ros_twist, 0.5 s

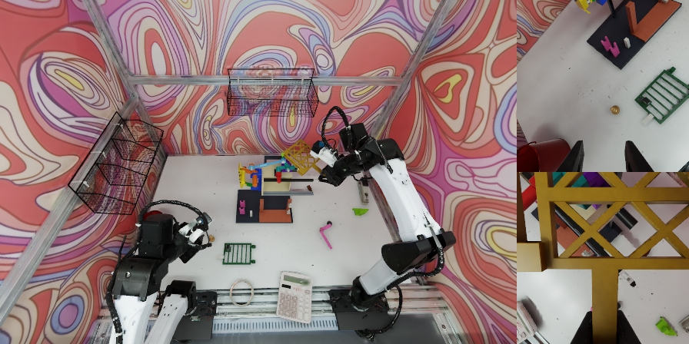R 335 -178 307, 34 34 -88, 70 -71 0, 18. L 163 251 245, 66 -28 -70, -65 -67 -34, 34. Camera -123 65 890, 64 -2 -77, -2 -100 1

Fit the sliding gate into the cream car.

right_twist: {linear: {x: -0.088, y: 0.067, z: 0.022}, angular: {x: 0.07, y: 0.05, z: 0.29}}
right_gripper: {position: 0.000}
left_twist: {linear: {x: -0.011, y: -0.025, z: -0.003}, angular: {x: 0.11, y: -0.12, z: -0.29}}
left_gripper: {position: 0.035}
